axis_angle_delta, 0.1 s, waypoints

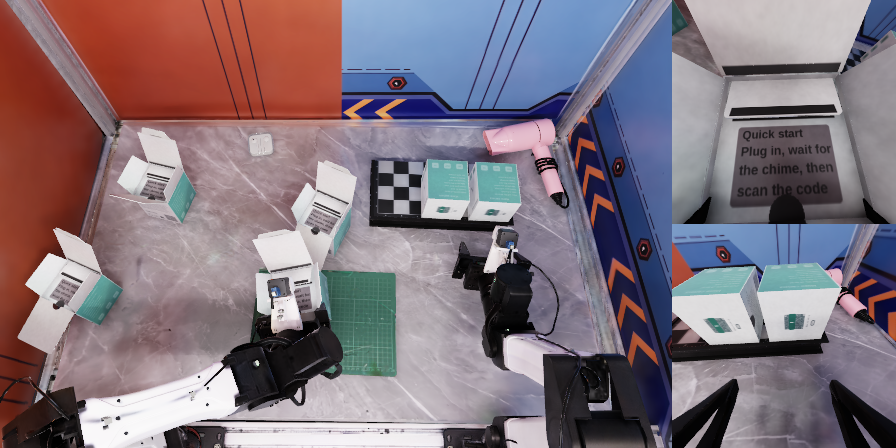R 374 -316 70, 90 -8 -42, -10 -99 -3, 94. L 228 62 117, 74 -9 -66, 7 -97 21, 81. Camera 6 -14 950, 44 1 -90, 1 -100 -1

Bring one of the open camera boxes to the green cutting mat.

right position: 0.0 0.0 0.0
left position: -0.8 0.4 -1.6; rotation: 0.98 0.17 0.04 6.0; gripper: 7.5
